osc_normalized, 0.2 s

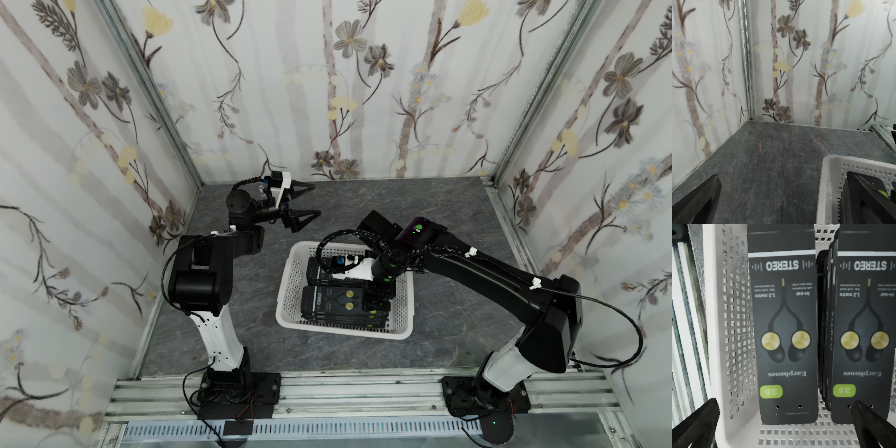R 189 -12 185, 3 32 -95, 100 -9 0, 94. L 407 130 262, 22 -97 9, -98 -22 2, 94. Camera -155 44 883, 61 3 -79, 2 -100 -2

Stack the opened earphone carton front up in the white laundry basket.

[-0.004, 0.002, 0.018, 0.026, -0.004, -0.007, -0.99, 0.000, 0.000, 0.000, 0.000, 0.000, 0.000, -1.00]
